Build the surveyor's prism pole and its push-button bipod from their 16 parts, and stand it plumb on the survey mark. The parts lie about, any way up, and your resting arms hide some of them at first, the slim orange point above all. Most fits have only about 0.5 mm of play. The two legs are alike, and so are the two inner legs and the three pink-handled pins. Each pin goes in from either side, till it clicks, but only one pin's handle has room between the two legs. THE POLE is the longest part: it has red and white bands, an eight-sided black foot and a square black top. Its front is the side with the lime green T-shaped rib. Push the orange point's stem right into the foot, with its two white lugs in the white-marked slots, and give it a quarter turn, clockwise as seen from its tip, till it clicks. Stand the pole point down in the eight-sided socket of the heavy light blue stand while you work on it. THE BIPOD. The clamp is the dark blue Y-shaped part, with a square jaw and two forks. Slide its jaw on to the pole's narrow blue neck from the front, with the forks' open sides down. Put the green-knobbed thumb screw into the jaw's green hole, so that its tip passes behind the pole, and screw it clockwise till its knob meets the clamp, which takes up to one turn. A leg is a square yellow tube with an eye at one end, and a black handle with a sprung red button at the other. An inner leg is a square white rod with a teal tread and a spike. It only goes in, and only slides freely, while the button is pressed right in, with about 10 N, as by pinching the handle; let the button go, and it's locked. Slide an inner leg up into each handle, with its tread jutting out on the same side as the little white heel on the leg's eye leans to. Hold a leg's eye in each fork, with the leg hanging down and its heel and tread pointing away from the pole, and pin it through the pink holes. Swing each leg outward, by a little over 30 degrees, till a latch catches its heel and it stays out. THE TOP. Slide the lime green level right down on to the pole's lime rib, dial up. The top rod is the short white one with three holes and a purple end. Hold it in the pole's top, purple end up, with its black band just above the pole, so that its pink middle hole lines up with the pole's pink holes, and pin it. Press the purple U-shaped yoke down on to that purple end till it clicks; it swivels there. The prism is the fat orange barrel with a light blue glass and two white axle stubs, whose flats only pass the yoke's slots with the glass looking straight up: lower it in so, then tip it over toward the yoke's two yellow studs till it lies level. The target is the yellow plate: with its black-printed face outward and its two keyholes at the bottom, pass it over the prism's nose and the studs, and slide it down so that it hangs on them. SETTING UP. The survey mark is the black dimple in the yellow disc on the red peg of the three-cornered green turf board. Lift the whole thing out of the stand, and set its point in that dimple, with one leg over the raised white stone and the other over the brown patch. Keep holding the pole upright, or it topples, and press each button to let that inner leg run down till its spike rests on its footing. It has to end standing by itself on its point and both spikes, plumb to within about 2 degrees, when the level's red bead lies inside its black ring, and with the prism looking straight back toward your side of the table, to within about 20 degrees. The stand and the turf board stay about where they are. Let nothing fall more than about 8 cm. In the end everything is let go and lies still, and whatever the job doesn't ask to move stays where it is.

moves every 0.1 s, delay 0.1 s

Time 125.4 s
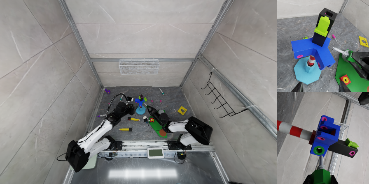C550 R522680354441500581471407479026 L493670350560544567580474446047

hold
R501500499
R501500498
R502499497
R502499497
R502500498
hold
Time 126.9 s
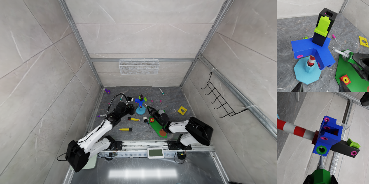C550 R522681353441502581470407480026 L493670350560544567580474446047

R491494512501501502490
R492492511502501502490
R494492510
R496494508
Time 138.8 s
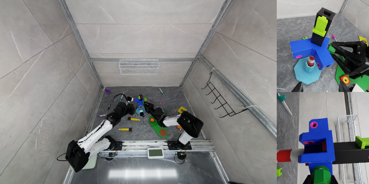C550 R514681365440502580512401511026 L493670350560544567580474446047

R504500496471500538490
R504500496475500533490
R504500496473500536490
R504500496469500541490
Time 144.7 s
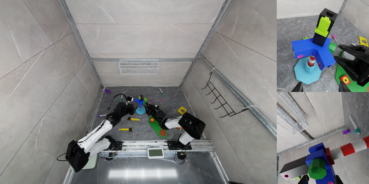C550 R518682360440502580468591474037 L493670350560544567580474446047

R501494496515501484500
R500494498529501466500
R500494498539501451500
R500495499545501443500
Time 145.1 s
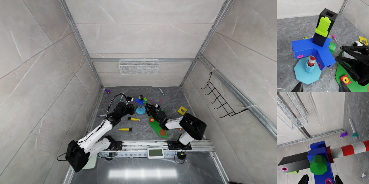C550 R518682359440501580485598487037 L493670350560544567580474446047

R500496499547502438500
R500496499549502436500
R500496499550502436500
R500496498550502435500
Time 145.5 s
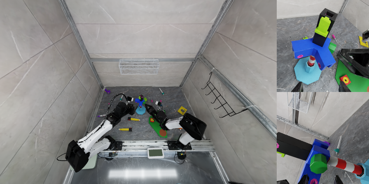C550 R519682360440501580548581534037 L493670350560544567580474446047

R500496499550502435500
R499496499549502435500
R499496499549502435500
R499496499549502435500
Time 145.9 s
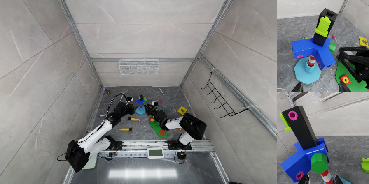C550 R519682360441501581580515558037 L493670350560544567580474446048

R499496499549501435500
R499496499549501436500
R499496499549501436500
R499496499549502436500
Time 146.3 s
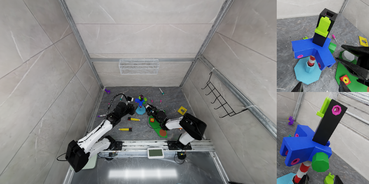C550 R519682360441501581564439547037 L493670350560544567580474446048

R500496499549502436500
R500496499549502436500
R499496499549502436500
R499496499548502436500
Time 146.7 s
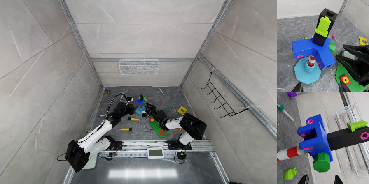C550 R519681360441501581509401508037 L493670350560544567580474446048

R499496499535501455500
R499496499522500473500
R499496499511500488500
R499496499505500495500
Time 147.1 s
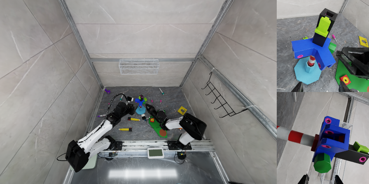C550 R519681360441501581473406481037 L493670350560544567580474446048

R499496499
R499496499
R499497499
R499497499
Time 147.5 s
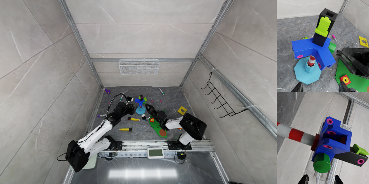C550 R519681360441500581469407478037 L493670350560544567580474446048

R499498499
R499498499
hold
hold
hold
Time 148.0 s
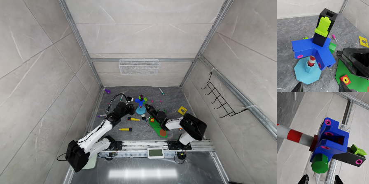C550 R518681359441500581470407478037 L493670350560544567580474446048

hold
R502500499500500500500
R503500496501500498500
R501500498
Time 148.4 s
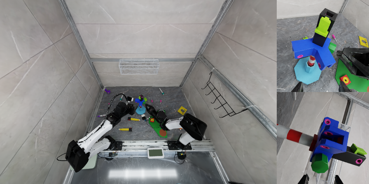C550 R519680359441500581470407478037 L493670350560544567580474446048

R499502501
R497504504
R496505507499500498500
R494504509
R493504511
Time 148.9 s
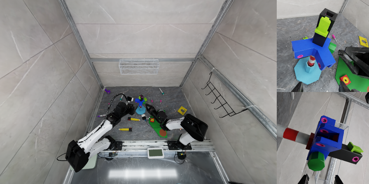C550 R519679359441498581471407477037 L493670350560544567580474446048

R492507511
R492509511498500497500
R492510511498500497500
R493509511498499498500
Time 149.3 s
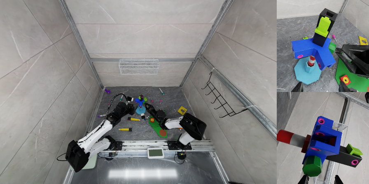C550 R516678361441497581472407477037 L493670350560544567580474446048

R494509510498499498500
R496509509498499498500
R496507508498500498500
R497507507
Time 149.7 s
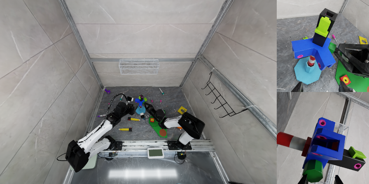C550 R516678362441498581472407477037 L493670350560544567580474446048

R497507506498500498462
R498509505498499497462
R498509505498500497484
R498508505498500497500
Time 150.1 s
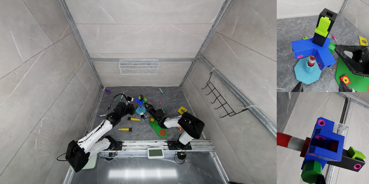C550 R515678363441498581472407477000 L493670350560544567580474446048

R498506503
R499504502
R499504502
R500504501
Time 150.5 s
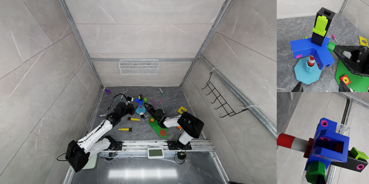C550 R515679363441499581471407478000 L493670350560544567580474446048

R500503501
R499504500
R499504500
R499504500
R499503500
R499503500
R500503500
R500504499
R501504498
R501504497
R502504496
R503504495
R504504494
R505504493
R506504492
R506504491
R507501490
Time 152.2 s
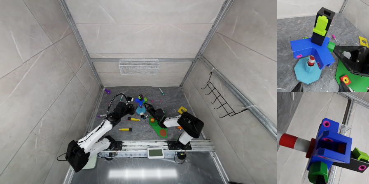C550 R515680363441501581470407479000 L493670350560544567580474446048

R507497489
R507495489502500501540
R507493489502500502540
R507494490502500502531
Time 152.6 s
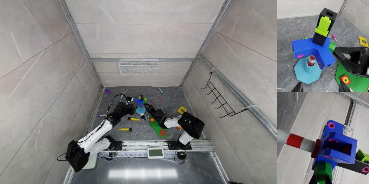C550 R516682362441503581469407480038 L493670350560544567580474446048

R506492491502500502508
R505491492502500502500
R505491493502500502500
R505493493
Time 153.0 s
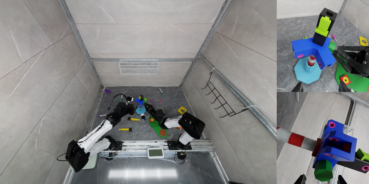C550 R517682362441503581469407480045 L493670350560544567580474446048

R504494493
R503494494
R503495497
R501496498
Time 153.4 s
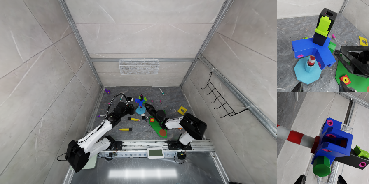C550 R518681361441502581469407480045 L493670350560544567580474446048

R500498499
R499497499
R499497499
R500498499
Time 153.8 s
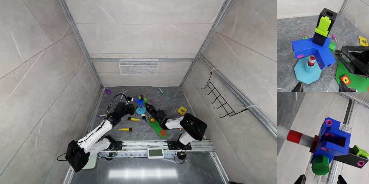C550 R518680360441501581470407479045 L493670350560544567580474446048

hold
hold
hold
R502500498
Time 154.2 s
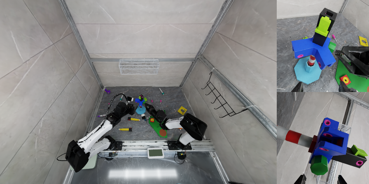C550 R518680360441501581470407479045 L493670350560544567580474446048

R504500496
R502500498
R499499501
R497499504
R496499506499499501500
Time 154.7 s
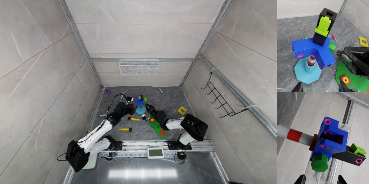C550 R519680359441501581470407479045 L493670350560544567580474446048

R495499508
R494499509
R492499510
R492502511498499501500
R492503511498498501500
R493504511498498502500
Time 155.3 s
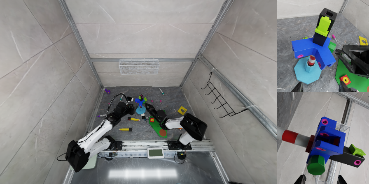C550 R518679360441500581471407478045 L493670350560544567580474446048

R493503511498499502500
R493501511498499502500
R493499510
R495499509
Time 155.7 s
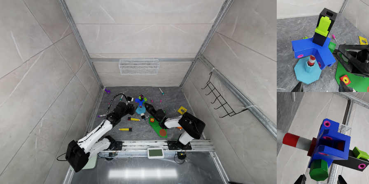C550 R516680362440500580472406479045 L493670350560544567580474446048

R496502508
R497503507
R497503507
R496503507
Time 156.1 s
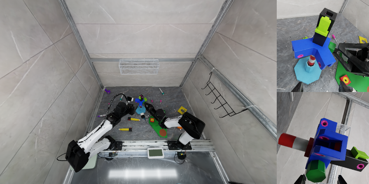C550 R516679363440499580473406479045 L493670350560544567580474446048

R497503505
R498504502
R499503501
R500503501
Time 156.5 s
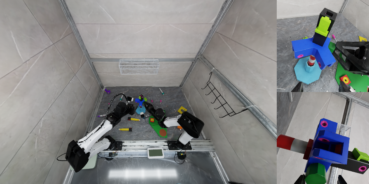C550 R515679364440499580474406479045 L493670350560544567580474446048

R500503501
R500502500
hold
hold
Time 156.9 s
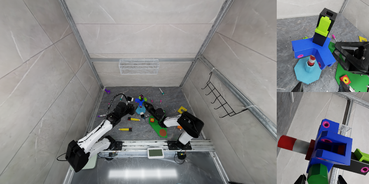C550 R515680364440500580473406480045 L493670350560544567580474446048

hold
hold
hold
R502500498
R503499496
R503500498
R502500499
R501500500
R501501501
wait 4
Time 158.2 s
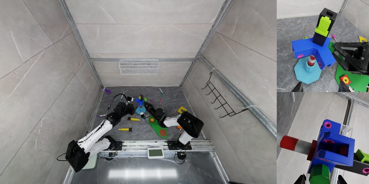C550 R515681364440501580473406481045 L493670350560544567580474446048

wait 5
R501498498499500502500
R503499496498500504500
R502499497496500507500
R501499498494500509500
R501500499493500509500
R500501500493500509500
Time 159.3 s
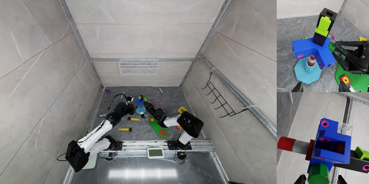C550 R515680364440500580479403484045 L493670350560544567580474446048

R500501500495500506500
R500501500497500504500
hold
hold
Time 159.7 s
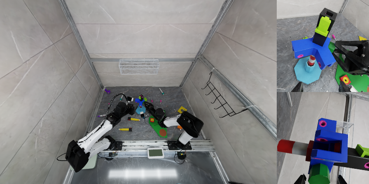C550 R515681365440500580484402488045 L493670350560544567580474446048

hold
hold
R501500500500500500460
R501500500500500500460
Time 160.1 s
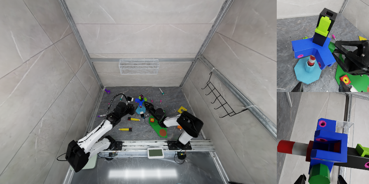C550 R515680365440500580485402489027 L493670350560544567580474446048

R500500500500500500474
R500500500500500500474
R501500500500500500474
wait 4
R500500500495500506490
R500500500490500513490
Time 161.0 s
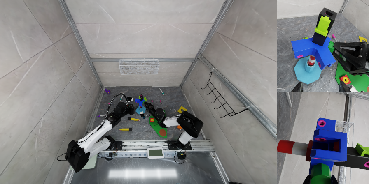C550 R515680365440500580486402489027 L493670350560544567580474446048

R500500500486500518490
R500500500484500521490
R500500500483500522490
R500500500483500523490
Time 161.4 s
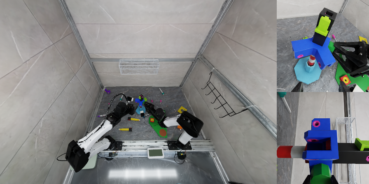C550 R515680365440500580504400503027 L493670350560544567580474446048

R500500500483500523490
R500500500482500523490
R500500500482500523490
R500500500482500524490
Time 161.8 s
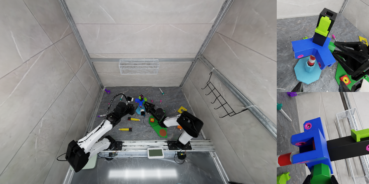C550 R515681365440500580522404517027 L493670350560544567580474446048

R500500500482500524490
R500500500482500524490
R500500500482500524490
R500500500500500500490
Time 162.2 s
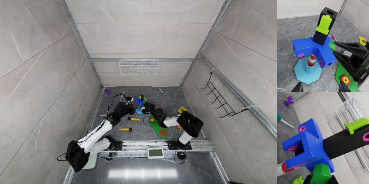C550 R516681365440501580541414531027 L493670350560544567580474446048

R500500500500500500490
hold
hold
hold
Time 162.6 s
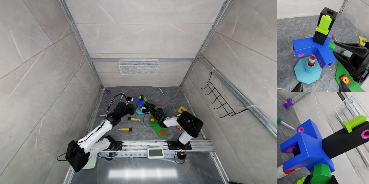C550 R516681365440501580543416533027 L493670350560544567580474446048

R500500500500500500519
R500500500500500500519
R500500500500500500517
hold
hold
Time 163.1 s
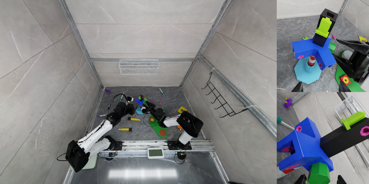C550 R516681365440501580543416533044 L493670350560544567580474446048

hold
R501500499 L498504502498502501500
R502500497 L495507505496503501500
R505500493 L491516509491508501500
R508500489 L487522513487512501500
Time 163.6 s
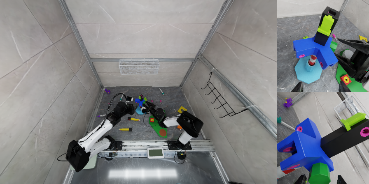C550 R516681365440501580543416533044 L491672352560547565580472446048

R512499483 L486525514484516498500
R514494479 L488526511483520494500
R514493479499500505500 L490526507484521489500
R513495482497500507500 L491524505485521485500
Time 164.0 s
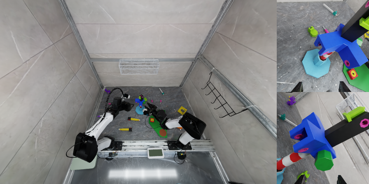C550 R520683361440503580542416534044 L483681360564555554576463447048

R507499488493500512488 L493521504487520480500
R503503492489499516488 L494518505489518477500
R500505496486499519493 L500515505490516475500
R498508498485499521500 L506511506492515474500
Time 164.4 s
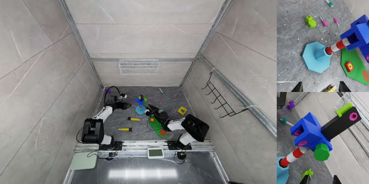C550 R523682358440501580553425540033 L477693365580550535560440447048

R498511499483499521500 L515508508492515475500
R499512500482499522500 L520507510491515476500
R499510500483499522500 L523507510490514477500
R498510499483499522500 L523508509488513478500
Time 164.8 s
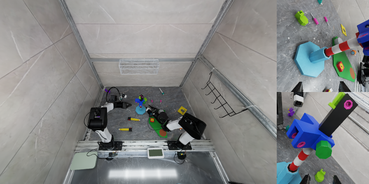C550 R522685358440502580564442549033 L479699370590537523544426448048

R498511499482498522500 L519505504488511482500
R498509499482498523500 L517502500490510485500
R496510501483498523500 L512496495493507489500
R494512503483499522500 L508495492494505491500
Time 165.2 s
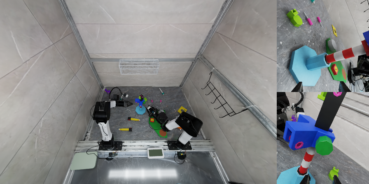C550 R522688359439502579574465557033 L483702374595527514530418452048

R489513505485499520500 L506496491495504493500
R484508507489499517500 L506497491495504494500
R482503508493500515500 L506499491494504495500
R484500508495500512500 L505500490494504495500
